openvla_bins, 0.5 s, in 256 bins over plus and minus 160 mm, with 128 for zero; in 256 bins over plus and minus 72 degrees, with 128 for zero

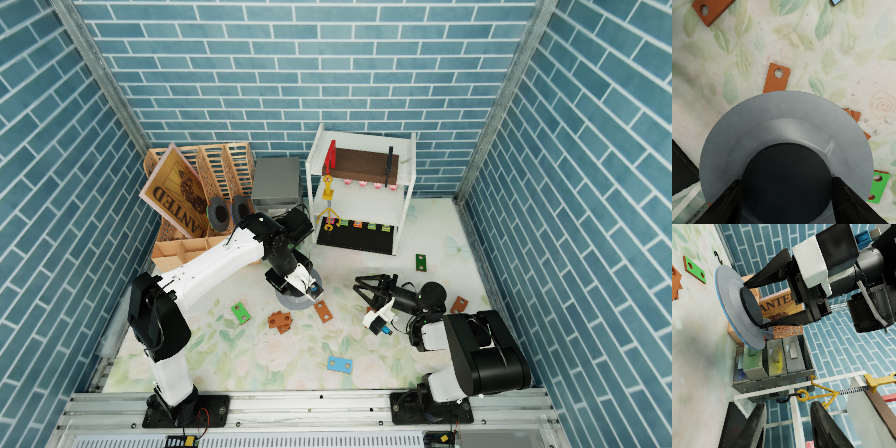R 60 158 795, -94 -30 17, 12 -74 -66, 33. L -104 161 819, 21 62 75, -67 65 -36, 62. Camera 894, 1 -64 -77

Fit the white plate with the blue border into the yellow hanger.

100 136 137 147 127 109 93 128 128 127 128 129 128 156
